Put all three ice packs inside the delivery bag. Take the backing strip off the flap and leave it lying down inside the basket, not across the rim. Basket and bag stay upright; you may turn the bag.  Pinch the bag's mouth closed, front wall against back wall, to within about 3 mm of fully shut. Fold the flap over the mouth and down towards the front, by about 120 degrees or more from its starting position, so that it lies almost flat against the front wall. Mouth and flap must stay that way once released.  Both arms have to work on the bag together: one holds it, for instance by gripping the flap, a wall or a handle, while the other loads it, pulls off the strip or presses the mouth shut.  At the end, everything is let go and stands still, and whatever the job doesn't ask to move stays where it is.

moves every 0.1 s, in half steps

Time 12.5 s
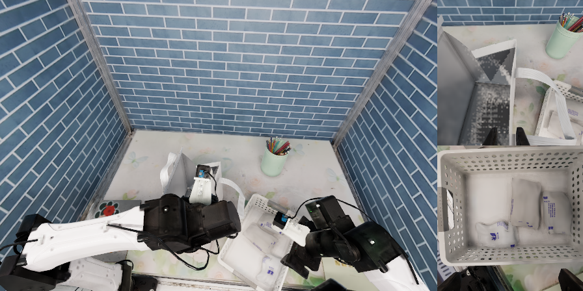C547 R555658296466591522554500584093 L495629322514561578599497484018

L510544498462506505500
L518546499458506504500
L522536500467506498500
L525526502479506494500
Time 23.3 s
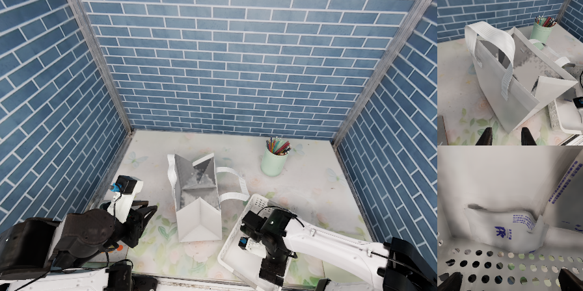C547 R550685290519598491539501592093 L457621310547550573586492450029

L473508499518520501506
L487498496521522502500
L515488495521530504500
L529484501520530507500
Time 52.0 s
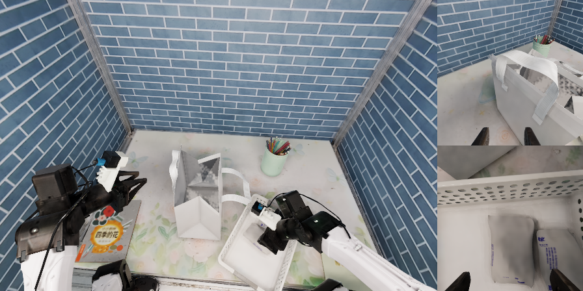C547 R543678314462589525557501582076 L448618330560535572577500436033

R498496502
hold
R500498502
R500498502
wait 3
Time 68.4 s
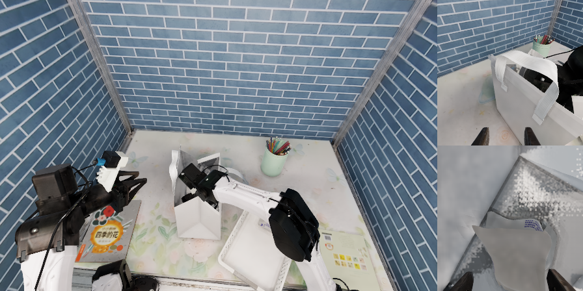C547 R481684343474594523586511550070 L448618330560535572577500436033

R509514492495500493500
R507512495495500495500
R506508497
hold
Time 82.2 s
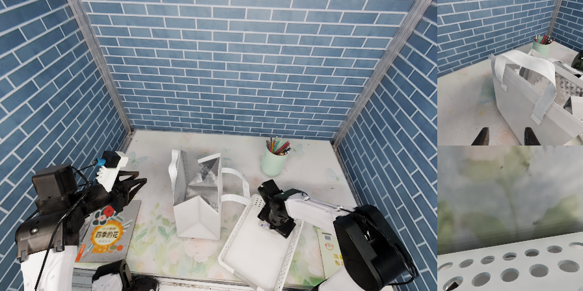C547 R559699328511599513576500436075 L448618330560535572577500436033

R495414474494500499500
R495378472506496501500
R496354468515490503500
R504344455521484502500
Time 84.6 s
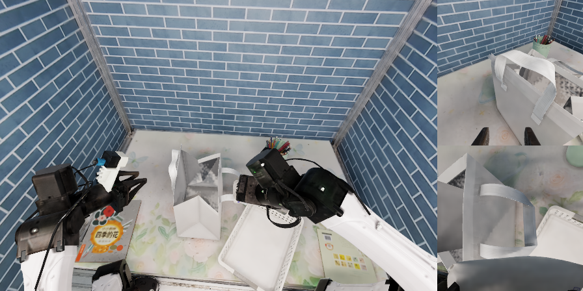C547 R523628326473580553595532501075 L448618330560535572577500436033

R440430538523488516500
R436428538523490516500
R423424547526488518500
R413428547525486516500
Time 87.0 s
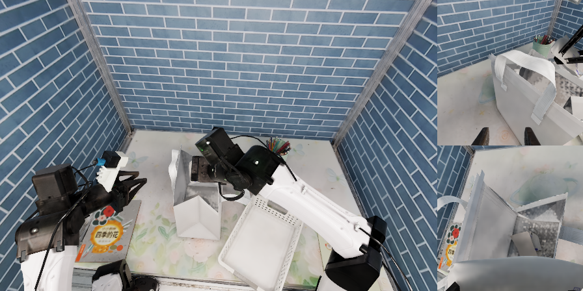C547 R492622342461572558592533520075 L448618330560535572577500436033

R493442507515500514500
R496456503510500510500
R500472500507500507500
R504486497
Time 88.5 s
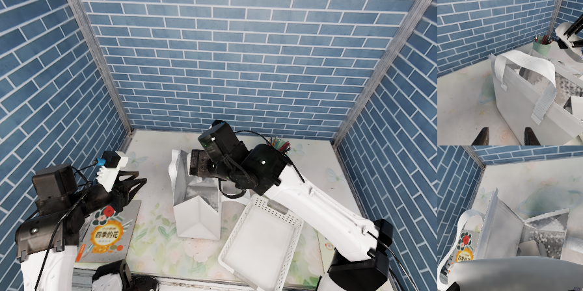C547 R491616343458566562590537523075 L448618330560535572577500436033

R464548525493494495500
R453560533491494496500
R455568533493494495500
R462566527495494495500
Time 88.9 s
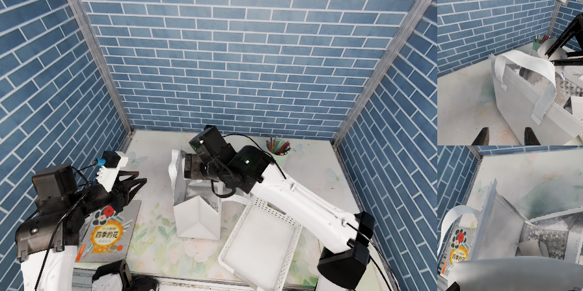C547 R486624345459570559591534524075 L448618330560535572577500436033

R469564522497496496500
R471572520495496497500
R469584518493498495500
R467588518493498495500
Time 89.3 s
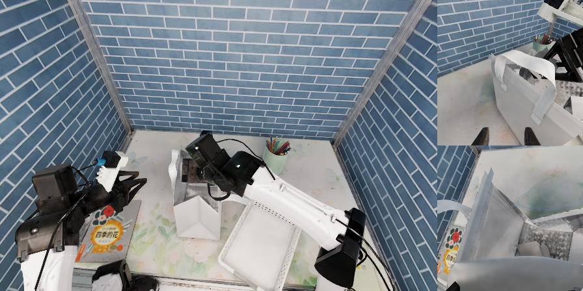C547 R483632347459571558591532525075 L448618330560535572577500436033

R469588518493498495500
R468588516493498495500
R474590513495494493500
R478592512496490489500
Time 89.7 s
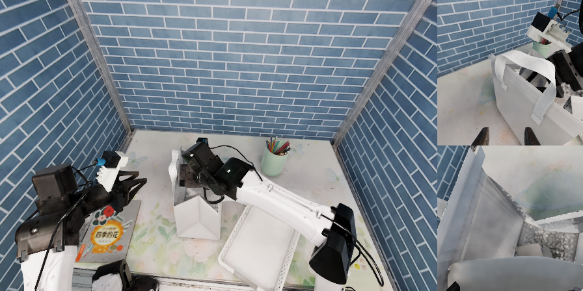C547 R481641349460572557592531525075 L448618330560535572577500436033

R485604507498480476500
R486602503500470467500
R489596498500462465500
R491590496498458468500
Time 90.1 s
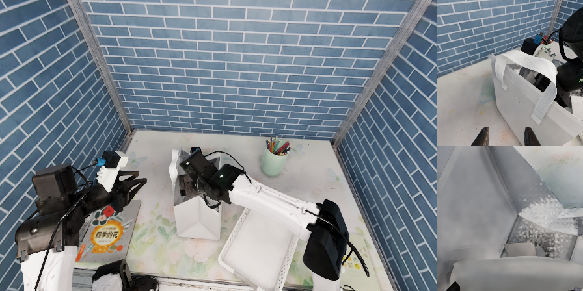C547 R480653348463577553591518537075 L448618330560535572577500436033

R492594491489462474500
R496602489482466477500
R499612484472474481500
R504614479466482482500
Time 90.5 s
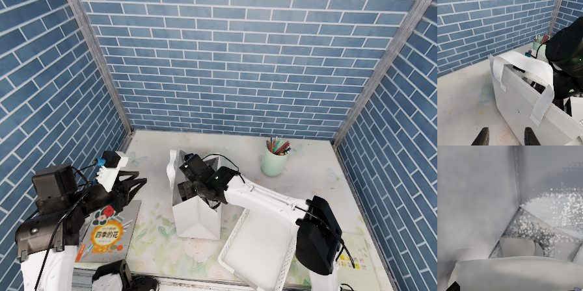C547 R479663348463582545586512549075 L448618330560535572577500436033

R506598479471488485500
R510588476471494485500
R510576478475496486500
R513574481475498486500
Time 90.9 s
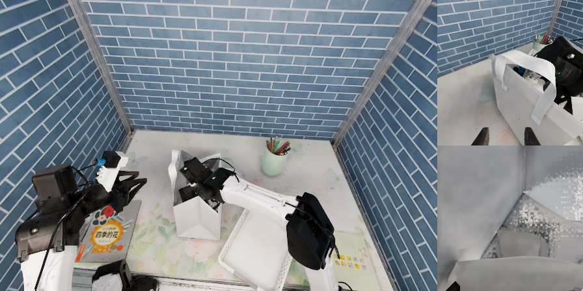C547 R479671346466587536585513551075 L448618330560535572577500436033

R515570483477500486500
R514560485479500488500
R512552488482500489500
R510548490482502489500
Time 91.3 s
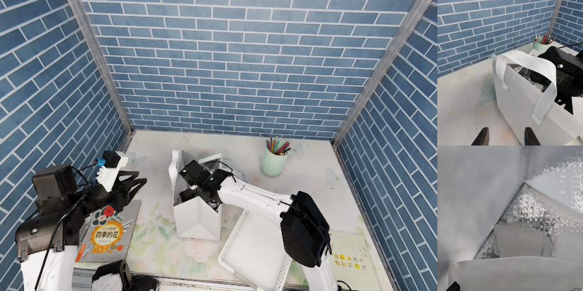C547 R480676345468589532585512551075 L448618330560535572577500436033

R511548492482502489500
R511548492482502489500
R511546494484502489500
R509538494484504491500
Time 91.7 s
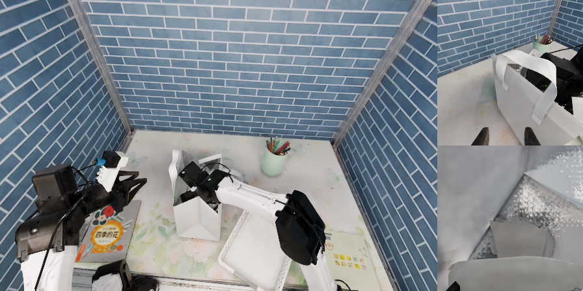C547 R480679344471591529586511551075 L448618330560535572577500436033

R507532495486504492500
R507528495489504494500
R508526497489502496514
R508526497489502496510
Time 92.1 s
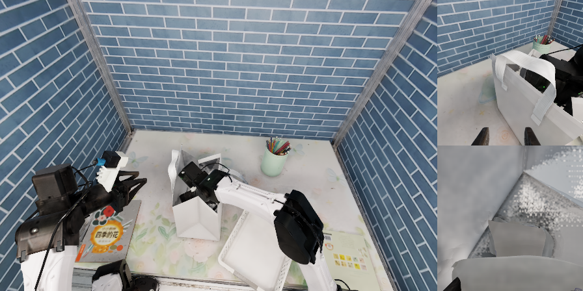C547 R480680344472592528586511551079 L448618330560535572577500436033

R508526497489502496505
R505524495491502496500
R505522493491502496500
R504516491491502498500
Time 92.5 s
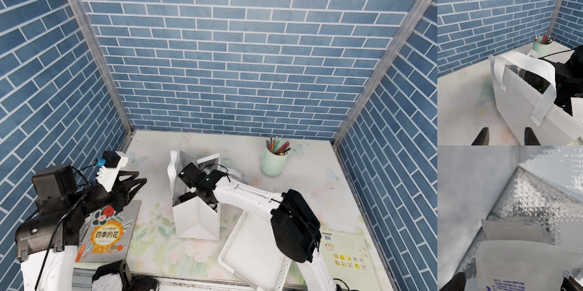C547 R481682344474593526586511550085 L448618330560535572577500436033

R505506495
hold
R502496500
R502496502
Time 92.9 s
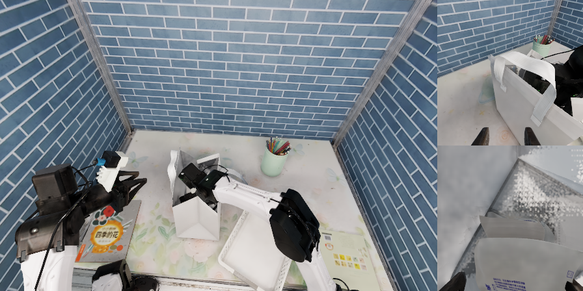C547 R481683343474594524586512549085 L448618330560535572577500436033

R500496502
R500496502
R500496502
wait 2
R495474507509498506500
R488450512517496513500
R487430517523498516495
R486408521530498521495
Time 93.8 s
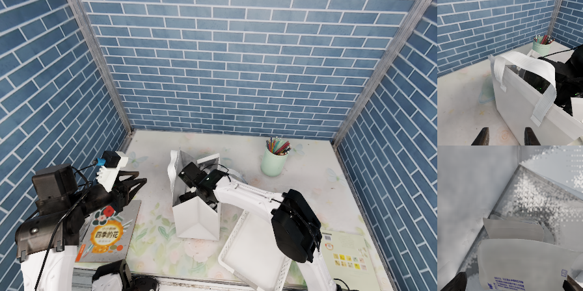C547 R480680344471592527586513549081 L448618330560535572577500436033

R488396525536500518492
R495394525537502515492
R496398523533512516492
R499404514528520517492
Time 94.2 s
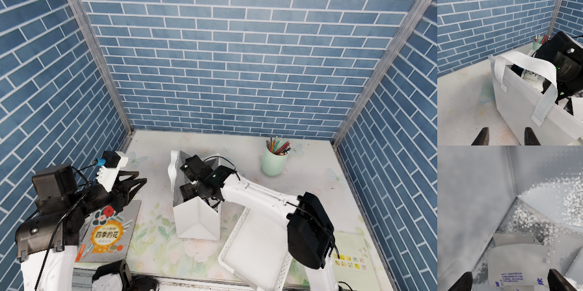C547 R480668348466586539587512549072 L448618330560535572577500436033

R499412508518530523492
R499414506511538528492
R501412506508540531492 L494508479491488506500
R503408508506540533492 L488516459482478511500
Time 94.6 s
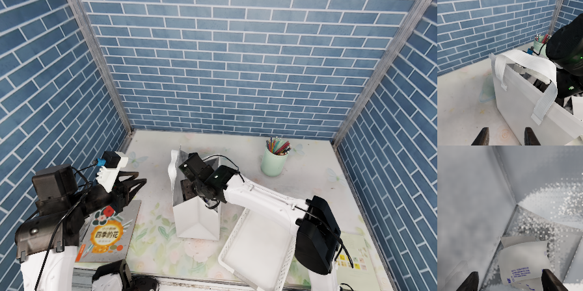C547 R479660348465581547592520535059 L447619329559537572578499437033

R509392506507532529492 L494506456482478513519
R512382498509524525492 L503494463486482513519
R519378494510514519492 L509494480488488510521
R529382491510508512494 L507500493485488507512
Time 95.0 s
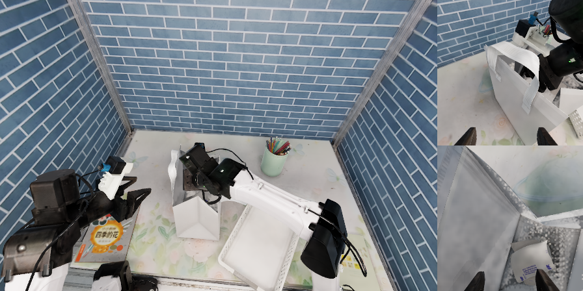C547 R480646349462576552592529525048 L451618323555544572579501439060

R534388488508506509500 L504498501485488507513
R536396487507506507500 L503494508487488506507
R530420488507504505500 L498498511489488506500
R528430487507504507500 L496500513491486506500
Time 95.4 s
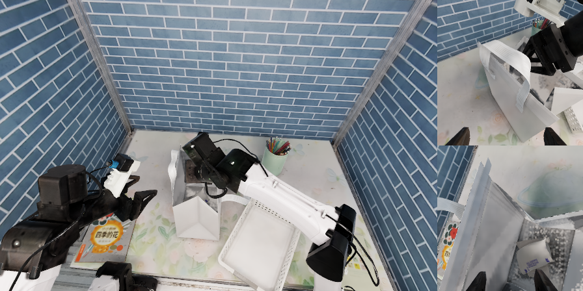C547 R482633347459574554591532525046 L453618323553549569579500439069

R526438489507504507500 L496500509492488503500
R523436492509504506500 L499494508494490503500
R521432494510504508500 L499494508496492503500
R519438494510504508500 L499494506496492503500
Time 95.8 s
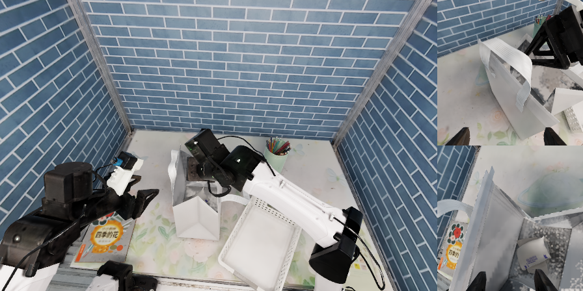C547 R484629346459573554591533525046 L454618324551552568580500440069

R521446494510504508500 L501494506496496503500
R521452494509504506500 L503492504
R521454492509504506500 L507492503498500502500
R521456492511504506500 L508492501
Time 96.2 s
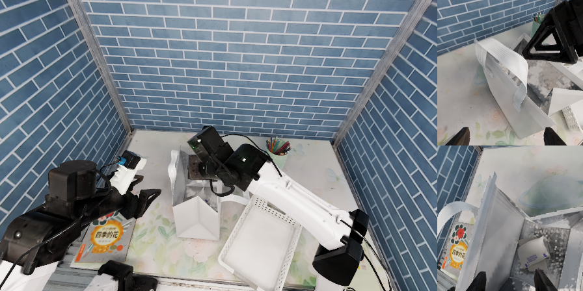C547 R485626345458572555591534525046 L456618323552553567580500439069

R519454492511504506500 L509490502500500502500
R519458492509502506500 L507490503
R516468497509502504500 L501492504
R514474497507502503500 L497492507
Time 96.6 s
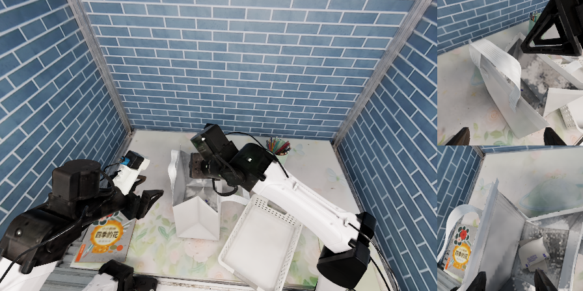C547 R486622344457570557590535525046 L458618323552554566578500438069

R509478496507502503500 L495490507
R509480496507502503500 L497490507
R510478498507502503500 L497490505
R510478500507502503500 L499492504
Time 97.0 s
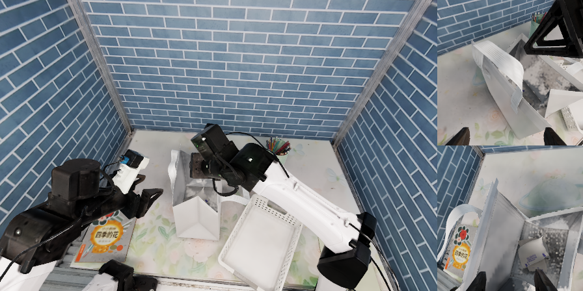C547 R487622344457570557590535525046 L457617323551554567579500439069

R508480499507502503500 L498496502
R506488499
R502496502
R497504505
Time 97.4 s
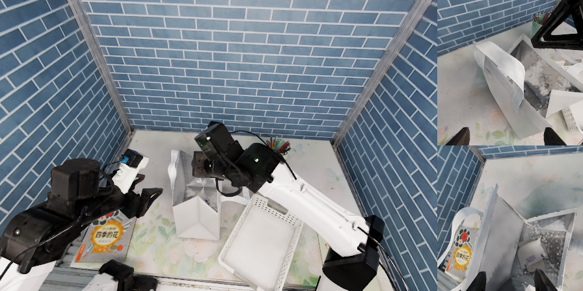C547 R489619344457568559590536525046 L457617324551554567580500439069

R495504505
R494504503
R494506503
R496506503
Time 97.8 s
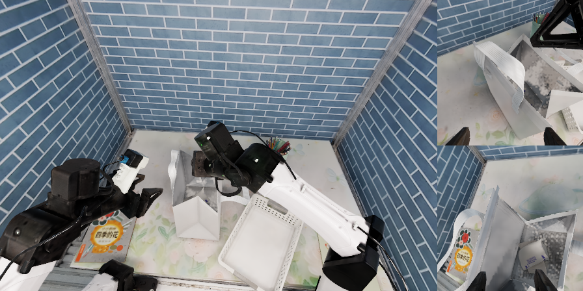C547 R488619344456567560590536525046 L457617324551554567580500440069

R496506501
R496506501
R498508500
R498508500
R498506500
R498506500
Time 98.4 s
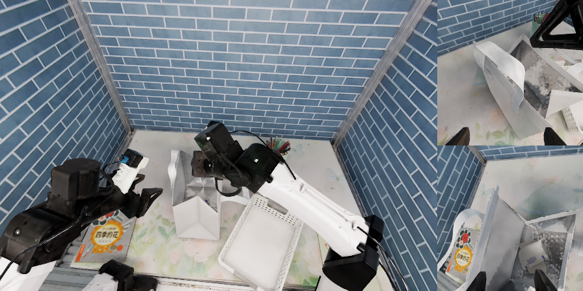C547 R488619344456567560590536525046 L457617324551554567580500440069

R498504500
R498504500
R498504500
hold
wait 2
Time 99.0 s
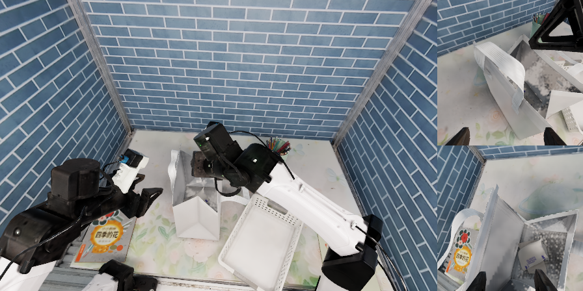C547 R488619344457568560590536525046 L457616324551554567580500440069

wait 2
R489494527497492515500 L508508509505514495500
R479490553491484528500 L513516518510526490500
R480490577490482534500 L523526524514536487500
R482488589490482534500 L536534520514546487500
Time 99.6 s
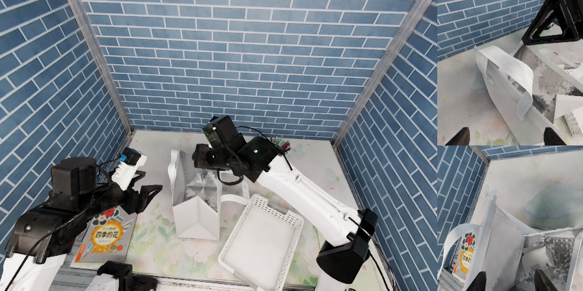C547 R488621351451567556587543525046 L456618327555550567578499437069

R477478553497482527500 L538518507514540489500
R474468547499480529500 L541514511511528494500
R477464551502478530500 L539516515508518497500
R479464542503482526500 L531518513504512497500
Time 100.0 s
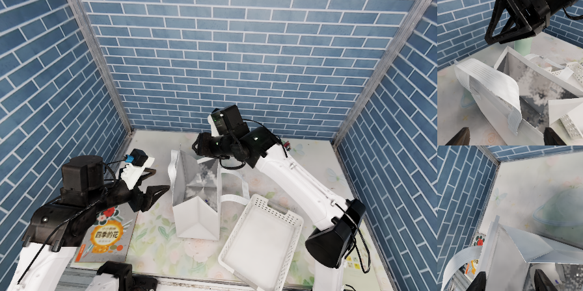C547 R487621364440562550579554528046 L463620329568543560566501425069

R490472557503484526500 L526528522
R489476561501482528500 L525532528
R484472546503482526500 L520530523
R488474555503482530495 L509524517496494501495
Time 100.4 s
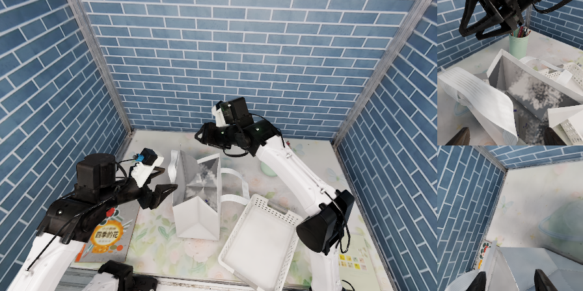C547 R487622374433557547573562529045 L467622332570542558563501423068

R493476560502480532495 L500518510496494501495
R490470545503482528500 L499516504496494501492
R493474548502484530500 L500520502496496503492
R494478544500482533500 L502520500496498503492
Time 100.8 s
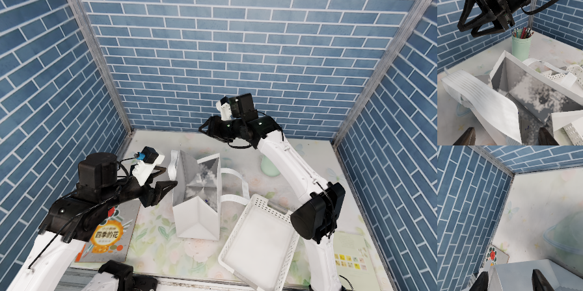C547 R488623384425550544564570532042 L467622333569542559565501424058

R490474545499480539495 L500520500496498501492
R490480545495480542495 L500520498494498501492
R495482538493482540495 L502520498494498501492
R491478530491480540500 L502522498494498501492
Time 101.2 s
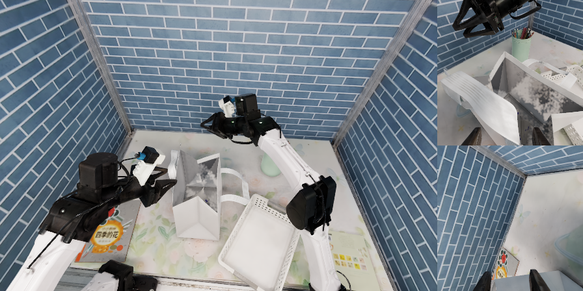C547 R489625392416539538551580531036 L468621333569541559565501424046

R487472517491480540500 L504520497494498501492
R485470509489478539500 L502520498494498501492
R486474499487478537500 L504522497494498503492
R485484495482478536500 L506520497494498503492
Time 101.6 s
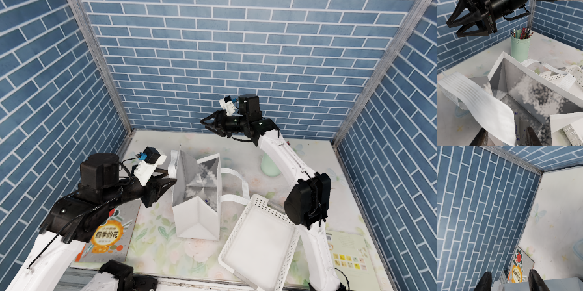C547 R487624395408527530535589529035 L469622333569542559565501424034

R486490488480480532495 L508520497496498503492
R485500483477478529495 L506518499496496501492
R483506477474478527495 L502518502496496501492
R485506472474478525500 L498520502494496501492
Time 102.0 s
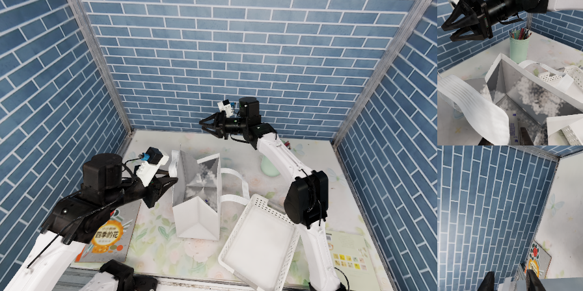C547 R485625394404518520522595521030 L470621333569541559565501424022

R486508466472478524500 L496522503494496501492
R485500460473478521500 L498522500494498501492
R484496456477480518500 L498522500494498503492
R488490457481484516500 L498518498496498503494
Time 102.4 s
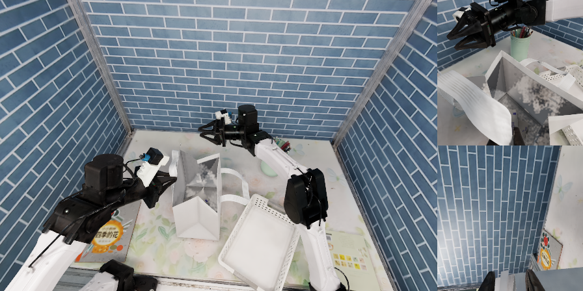C547 R483632391402513512514599506029 L470623333568542559565501424010

R490482457486486513500 L498510498498498500495
R490468459492488510500 L500508498498500500495
R488456459498488509500 L500508500496500501495
R491452461501490508500 L500508498496500503495
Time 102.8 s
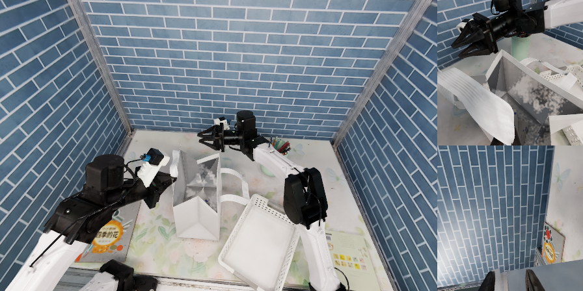C547 R482637389401512509512599498029 L470623333568542559566500424006

R493456461501490506500 L498506498498500500495
R493460461501492506500 L497504496498500500506
R495456462501492506500 L500506498
R496452466503492506500 L502508498
